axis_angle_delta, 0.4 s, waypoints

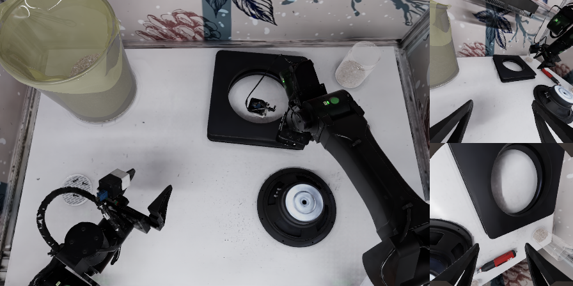R 433 -176 140, 32 -3 -95, 90 -30 32, 77. L 271 151 197, 84 -46 -29, -41 -88 23, 95. Camera 147 2 848, 31 1 -95, 0 -100 -1

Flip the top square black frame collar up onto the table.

right position: 1.3 5.1 -2.6; rotation: -0.14 0.72 0.68 15.8; gripper: 7.6
left position: 0.0 0.0 0.0
